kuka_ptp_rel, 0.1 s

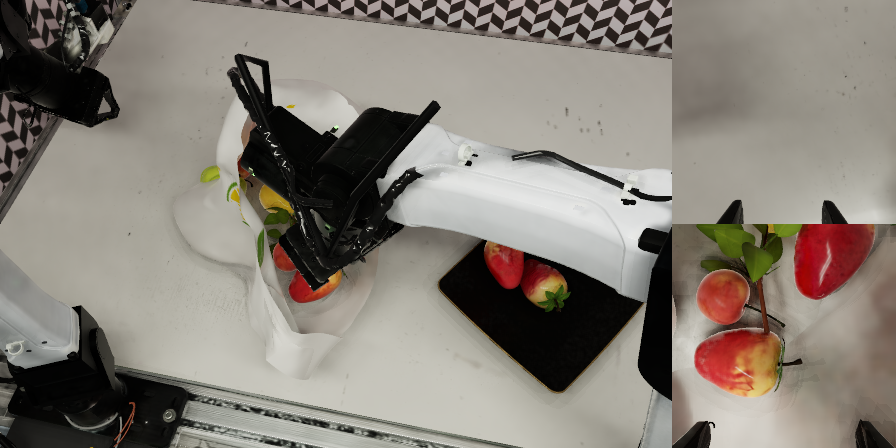R joints 66 109 90 -57 13 16, 202 55 111, 29 10 -95, 71 -68 15, 73. L joints 25 88 65 -42 16 31, 347 414 125, 48 -9 -87, -18 -98 0, 39. Camera -129 -12 690, 53 11 -84, 20 -98 -1

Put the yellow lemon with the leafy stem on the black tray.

R: PTP_REL {A1 -0.59, A2 3.19, A3 3.97, A4 -0.59, A5 -0.47, A6 -1.13}
R: GRIP(72.9)
L: GRIP(39.9)
